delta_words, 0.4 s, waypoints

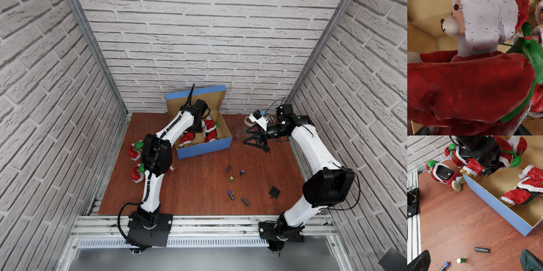R 233 611 469, -83 54 15, 35 28 89, 92. L -50 730 600, -16 90 40, 99 13 10, 69. Camera 886, 3 79 61, 100 -4 0

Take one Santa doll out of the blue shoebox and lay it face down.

R left 1 down 1 near 1 tipaway 1 cw 1 tipright 1 open 1 L right 17 up 71 away 1 tipaway 9 cw 5 tipright 3 close 11
